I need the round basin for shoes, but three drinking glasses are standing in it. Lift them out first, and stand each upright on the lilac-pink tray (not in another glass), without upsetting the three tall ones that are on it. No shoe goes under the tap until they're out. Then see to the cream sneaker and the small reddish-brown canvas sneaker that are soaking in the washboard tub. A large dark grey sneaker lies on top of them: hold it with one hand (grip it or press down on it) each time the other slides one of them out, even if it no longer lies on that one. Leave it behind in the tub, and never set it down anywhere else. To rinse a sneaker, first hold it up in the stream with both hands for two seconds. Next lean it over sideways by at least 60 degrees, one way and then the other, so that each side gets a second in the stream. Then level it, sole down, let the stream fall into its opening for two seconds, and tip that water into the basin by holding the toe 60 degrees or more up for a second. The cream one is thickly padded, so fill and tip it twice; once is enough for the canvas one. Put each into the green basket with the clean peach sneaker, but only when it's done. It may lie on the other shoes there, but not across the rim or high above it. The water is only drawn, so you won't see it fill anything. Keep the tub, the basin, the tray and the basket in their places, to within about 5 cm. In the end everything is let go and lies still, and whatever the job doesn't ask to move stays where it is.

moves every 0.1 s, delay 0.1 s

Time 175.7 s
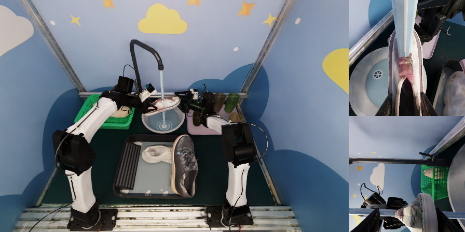C550 R501639400411498546499600503081 L474640384575557533543496410035

R501507503493502500516 L502495502503500498490
R501508503493502500500 L503494502503500498490
R501507503493502500500 L503494501503500498490
R501506502494502500500 L502494501503500499490
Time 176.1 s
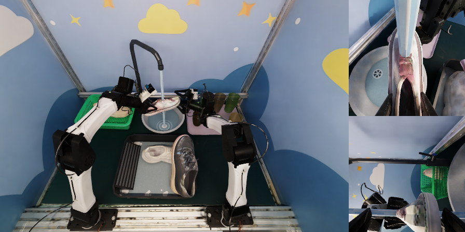C550 R501640400411499546499600500095 L474641384575557534543496410035

R501504502496502500500 L502494500503501499490
R509500496 L501494500
R517497491 L501494499
R527494481 L501495498
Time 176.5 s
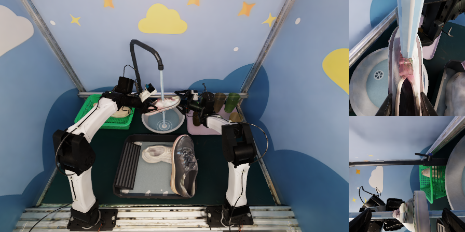C550 R502640400412501547499600496095 L475640385576556535544497410035

R536493475 L500496498
R541493472 L500496498
R529494478 L500496498
R524494475502497500500 L500496498503500501490
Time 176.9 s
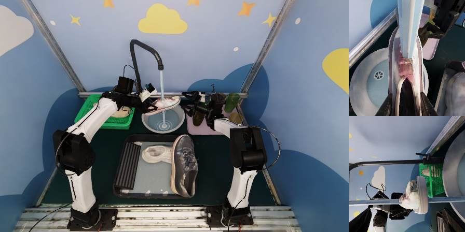C550 R514637394413501550499600495095 L475640385576556535544497410035

R523494471502496500500 L499496498504499502490
R526494466501496500500 L499495498506499503490
R523492473502497500500 L498493499506499503490
R519492476502498500500 L499490499512498506490
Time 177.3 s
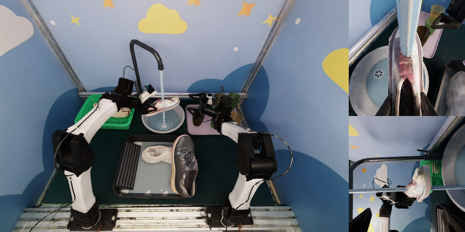C550 R521634387413501549498600496095 L474641384574556536544498410035

R514497477501497500500 L500491499516497509490
R511503480499497500500 L500492499516497509490
R508504487 L501491501520496511490
R504506492 L500490503524494512490
